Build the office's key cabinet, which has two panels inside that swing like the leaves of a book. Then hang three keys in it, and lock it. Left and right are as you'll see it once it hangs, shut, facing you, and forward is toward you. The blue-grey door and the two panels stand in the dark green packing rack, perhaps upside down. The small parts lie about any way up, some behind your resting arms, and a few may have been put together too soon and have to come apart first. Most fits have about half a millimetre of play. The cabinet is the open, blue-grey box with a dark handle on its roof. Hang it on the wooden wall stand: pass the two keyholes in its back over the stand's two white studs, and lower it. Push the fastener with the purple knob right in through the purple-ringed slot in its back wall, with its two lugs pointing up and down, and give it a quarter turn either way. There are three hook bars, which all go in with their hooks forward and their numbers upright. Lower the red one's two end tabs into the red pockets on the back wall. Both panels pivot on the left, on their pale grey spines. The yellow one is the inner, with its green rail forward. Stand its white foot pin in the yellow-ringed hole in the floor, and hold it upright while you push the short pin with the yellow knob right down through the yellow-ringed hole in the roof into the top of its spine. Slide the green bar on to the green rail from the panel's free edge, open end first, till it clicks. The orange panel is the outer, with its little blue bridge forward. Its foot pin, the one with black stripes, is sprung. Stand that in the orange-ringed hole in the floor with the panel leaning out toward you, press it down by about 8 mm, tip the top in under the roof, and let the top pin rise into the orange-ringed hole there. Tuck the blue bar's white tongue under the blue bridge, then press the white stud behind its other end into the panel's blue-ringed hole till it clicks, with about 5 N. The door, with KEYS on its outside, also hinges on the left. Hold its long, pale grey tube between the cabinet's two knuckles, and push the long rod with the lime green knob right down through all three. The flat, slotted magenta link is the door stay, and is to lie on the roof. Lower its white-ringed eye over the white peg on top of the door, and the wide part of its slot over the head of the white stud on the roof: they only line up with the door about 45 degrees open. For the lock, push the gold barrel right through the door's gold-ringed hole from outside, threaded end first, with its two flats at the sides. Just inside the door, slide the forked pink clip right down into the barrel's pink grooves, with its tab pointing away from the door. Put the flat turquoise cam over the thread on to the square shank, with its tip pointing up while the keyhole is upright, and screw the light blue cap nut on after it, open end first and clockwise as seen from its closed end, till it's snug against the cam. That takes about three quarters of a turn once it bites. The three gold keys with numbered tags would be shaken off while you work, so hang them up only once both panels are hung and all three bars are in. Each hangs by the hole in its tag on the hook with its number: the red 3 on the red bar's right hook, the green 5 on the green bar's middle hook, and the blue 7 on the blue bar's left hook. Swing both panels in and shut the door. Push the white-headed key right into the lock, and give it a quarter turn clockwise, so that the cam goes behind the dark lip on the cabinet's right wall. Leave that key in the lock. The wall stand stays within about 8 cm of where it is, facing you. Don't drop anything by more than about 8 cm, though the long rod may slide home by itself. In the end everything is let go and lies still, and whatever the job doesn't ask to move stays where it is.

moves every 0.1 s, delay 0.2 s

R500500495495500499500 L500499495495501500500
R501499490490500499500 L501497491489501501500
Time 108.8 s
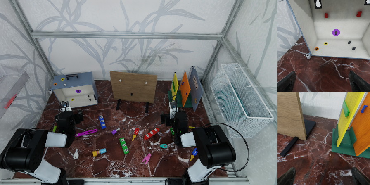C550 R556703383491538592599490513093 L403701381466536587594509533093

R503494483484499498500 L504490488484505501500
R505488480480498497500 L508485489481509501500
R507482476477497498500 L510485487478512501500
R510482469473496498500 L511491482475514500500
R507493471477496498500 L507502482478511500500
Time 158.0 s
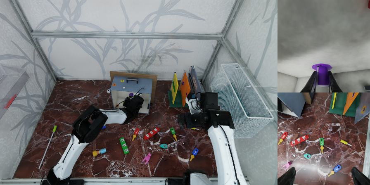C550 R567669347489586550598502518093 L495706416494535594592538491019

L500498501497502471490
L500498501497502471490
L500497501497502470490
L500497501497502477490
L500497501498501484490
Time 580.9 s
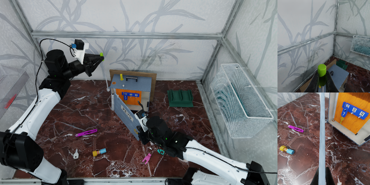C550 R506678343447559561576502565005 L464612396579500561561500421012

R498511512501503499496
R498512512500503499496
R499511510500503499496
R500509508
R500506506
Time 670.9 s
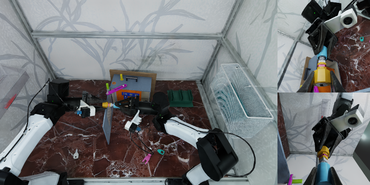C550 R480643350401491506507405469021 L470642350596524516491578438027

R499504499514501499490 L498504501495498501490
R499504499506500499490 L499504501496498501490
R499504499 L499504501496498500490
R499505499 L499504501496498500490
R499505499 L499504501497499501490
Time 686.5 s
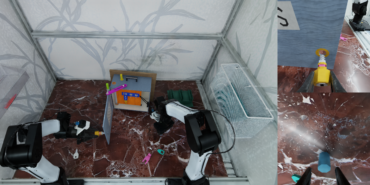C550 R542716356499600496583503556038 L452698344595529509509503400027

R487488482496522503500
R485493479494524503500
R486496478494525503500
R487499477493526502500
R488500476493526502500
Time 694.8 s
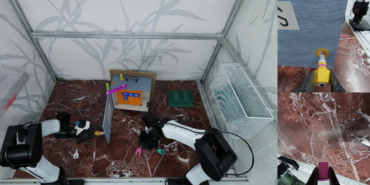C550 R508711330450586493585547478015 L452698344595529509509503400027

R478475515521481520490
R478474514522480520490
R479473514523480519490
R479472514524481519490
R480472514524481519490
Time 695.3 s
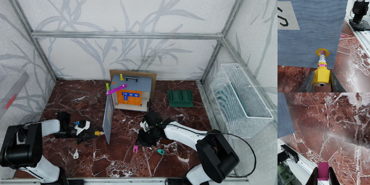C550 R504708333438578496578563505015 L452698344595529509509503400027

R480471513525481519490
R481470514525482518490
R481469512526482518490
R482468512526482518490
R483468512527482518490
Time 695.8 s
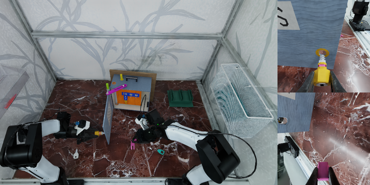C550 R499704336427569499565569533015 L452698344595529509509503400027

R483467512528483518490
R484468511528483518490
R484467510528483517490
R485466510529483517490
R485466509529484517490
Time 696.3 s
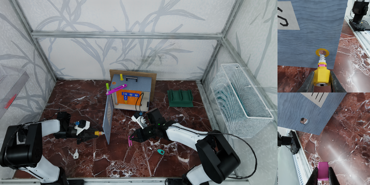C550 R496700339419559500547565559015 L452698344595529509509503400027

R486467508529484516490
R487468508529484516490
R488467508530485516490
R488468508530485515490
R489470506530486514490
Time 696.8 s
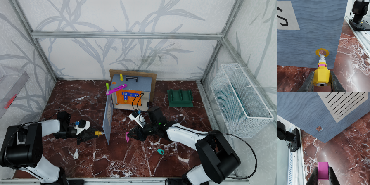C550 R493693341412547502528550582015 L452698344595529509509503400027

R489469506530486514490
R490470506529487514490
R490470506529487514490
R490471506530487513490
R488468509529491513490
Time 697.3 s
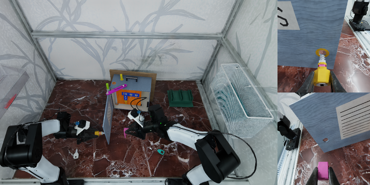C550 R490687343407537502512527596015 L452698344595529509509503400027

R485465513528494513490
R474472510522496511490
R466480506516496509490
R462484503511496507490
R469481505510498507490
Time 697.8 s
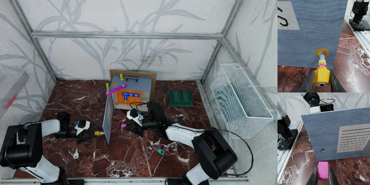C550 R485684345404529502504506600015 L452698344595529509509503400027

R475480507508499507490
R479481507507499506490
R479484505506499505490
R481485504506499505490
R484484504506499506490
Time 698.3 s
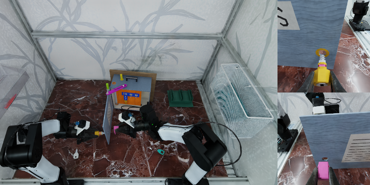C550 R477686344404529500501504600015 L452698344595529509509503400027

R485483505506499506490
R484482505505499506490
R483482505505499506490
R483483504505499506490
R486483505505499506490
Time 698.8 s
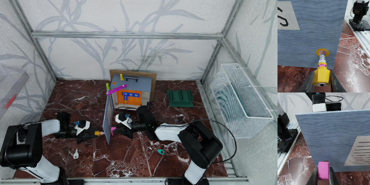C550 R473688344404529499500504600015 L452698344595529509509503400027

R489482505506499506490
R491480506506499506490
R491479505506499506490
R491480505506499506490
R492480505506499506490
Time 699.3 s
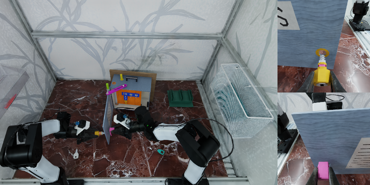C550 R472688344404529499500505600015 L452698344595529509509503400027

R493483504505500505490
R496490502503500503490
R498496500
hold
hold
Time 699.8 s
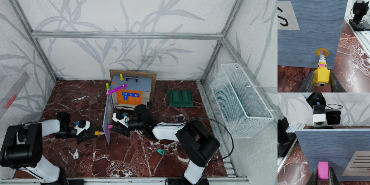C550 R470684345403525499499499600015 L452698344595529509509503400027

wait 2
R499500500 L502500500
L505500501499502500490
R498501500 L507500502499503500490
R498502499 L508500503500504500490
R497502499 L508499504500504500490
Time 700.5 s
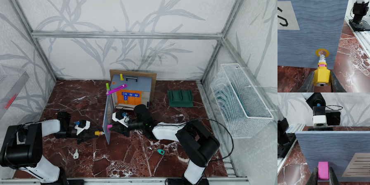C550 R470683345403525500500499600015 L453699344595529507507502400027

R497503500499500499490 L507499504500504500490
R498503500 L507499504500504500490
R498503501 L507499503500504500490
R499503500 L505500502
R499503500 L503500501
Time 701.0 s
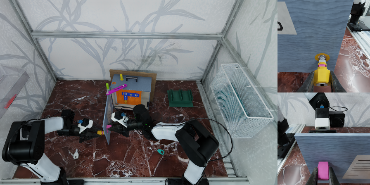C550 R469683345403525500500499600015 L456698345596529502502501400027

R500503500
R500503500
R500503500
R500502500
R500502499
R501501499
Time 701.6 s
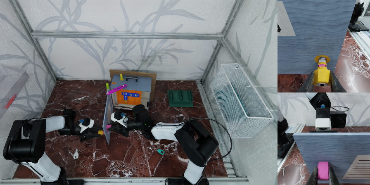C550 R468684345403525500500500600015 L457699345596529501501501400027

R501501499
R501501499
R501501500
hold
hold
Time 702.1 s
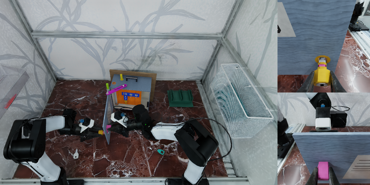C550 R468684345403526500500500600015 L457698345596529501500502400027

hold
L502500500
L504500499
L505500499
L506500499
L506500499
L506499498
L506499499
L506499499
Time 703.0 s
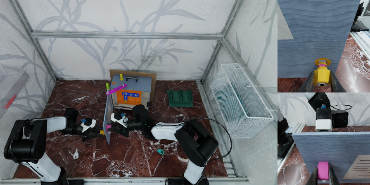C550 R468684345403526500500500600015 L460699345596529499499501400027

L506499499
L506499500
L506499500
L506499500
L504499500
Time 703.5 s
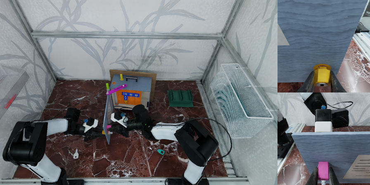C550 R468684345403526500500500600015 L462699345596528499499500400027

hold
hold
hold
hold
hold
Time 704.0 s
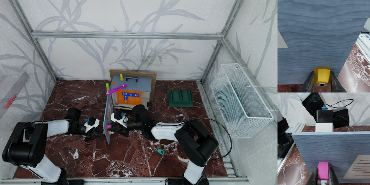C550 R468684345403526500500500600015 L463699345596528500500499400027

hold
hold
hold
hold
R501502500
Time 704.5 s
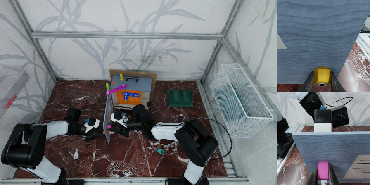C550 R468684345403526500500500600015 L463699345596529501501501400027

R502504501
R502506501
R502509500
R501511500
R501513500
R501511500
R501510500
R501509500
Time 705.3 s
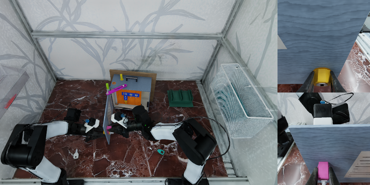C550 R468687345403526499499501600015 L463698345596529501501501400027

R501510500
R501511500
R501512500
R501514500
R501516500
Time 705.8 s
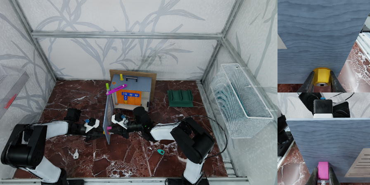C550 R468688345403524499499500600015 L463699345596530501501501400027

R501515501
R501510500
R501506500
R501506500
R501506501
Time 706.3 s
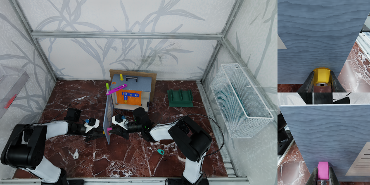C550 R469691345403525499499500600015 L463699345596530501501501400027

R501505501
R501505501
R501505501
R501504501
R501504501
R501503500
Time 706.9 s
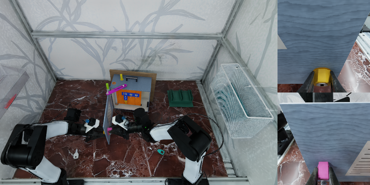C550 R469691345403524499499500600015 L463699345596530501501501400027

R501503500
R500502500
R500502500
R500502500
R501502500
R501502500
R500502500
hold
hold
R500502500
R500503500
R499503499499499499490
R498504497
R499504497
R499504498
R499504499
R499504499
R499504499
R500500500500500500490
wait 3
R500500500500500500515
R500500500500500500515
R500500500500500500513
R499494500
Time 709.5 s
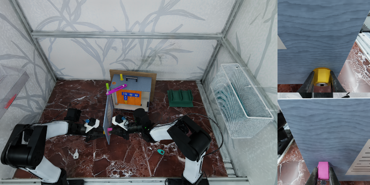C550 R469693345404527500500501600029 L464698345596529501500501400027

R498490500503499503500
R498490500503499503500
R498490500503499503500
R498490500503499503500
R499491500502499503500
R499492500
R499493499
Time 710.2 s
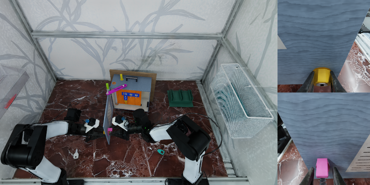C550 R469694345404527500500501600029 L464698345596529500500501400027

R500495499
R500496499
R500496499
R500497500
R500497500
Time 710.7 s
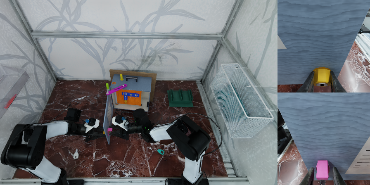C550 R469693345403525499499500600029 L464698345596529500500501400027

hold
hold
hold
hold
hold
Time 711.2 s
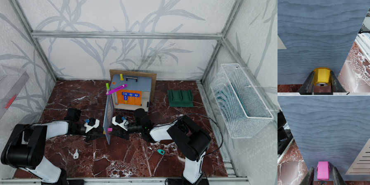C550 R469692345403525499499499600029 L464698345596529500500501400027

R506500500500500499514
R513499500499499499514
R524502498498499497508
R535509496495500495500
R539522496491504489500
R538531497487507485500
